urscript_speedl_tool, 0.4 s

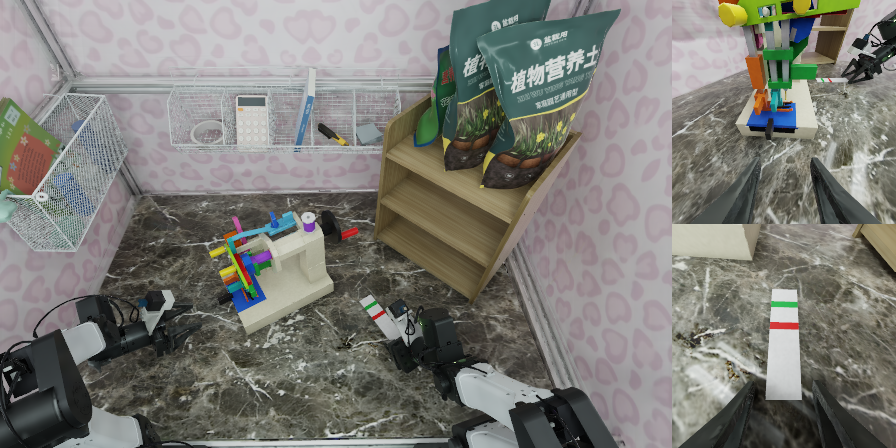R 138 865 374, -38 71 59, 83 -1 55, 60. L -329 785 391, 79 31 53, 55 0 -83, 49. Camera 879, -1 77 64, 100 1 0

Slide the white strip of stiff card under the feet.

speedl(in_tool([0.002, 0.000, 0.000, 0.00, 0.01, 0.00]), a=5) # right
rq_move(255) # right
speedl(in_tool([0.000, 0.000, 0.000, 0.00, 0.00, 0.00]), a=5) # left
rq_move(121) # left
